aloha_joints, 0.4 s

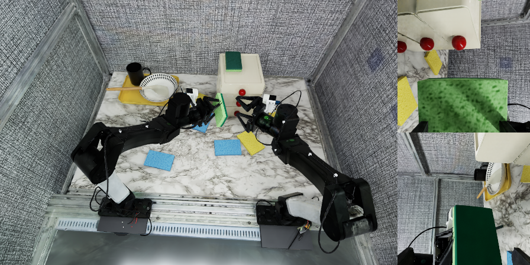R joints 16 66 34 25 -33 82, 327 -118 258, 66 74 -11, -2 -13 -99, 91. L joints -39 92 53 27 16 -80, 347 -37 229, 55 -81 -21, 3 -24 97, 57. Camera -200 6 900, 54 3 -84, 5 -100 0
[-0.674, 1.601, 0.917, 0.467, 0.288, -1.402, 0.61, 0.274, 1.159, 0.593, 0.430, -0.569, 1.436, 0.99]

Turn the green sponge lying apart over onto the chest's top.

[-0.648, 1.645, 0.903, 0.691, 0.326, -1.513, 0.18, 0.262, 1.083, 0.461, 0.604, -0.641, 1.555, 1.00]
